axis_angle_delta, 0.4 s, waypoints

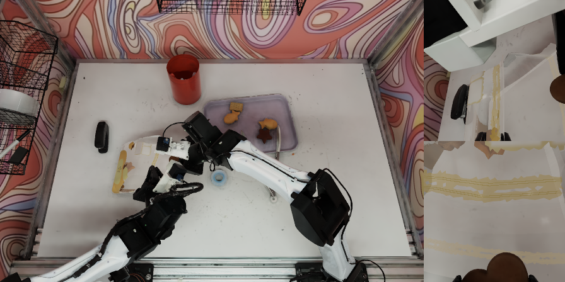R 313 138 88, 2 64 -76, 100 -8 -5, 47. L 273 198 138, 92 21 -33, -8 -73 -68, 12. Camera 34 34 906, 39 0 -92, 0 -100 0

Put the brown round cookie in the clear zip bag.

right position: -1.5 3.1 0.0; rotation: 0.92 0.20 0.34 2.5; gripper: 4.4
left position: 0.1 -0.1 0.1; rotation: -0.61 -0.72 -0.32 1.0; gripper: 0.0
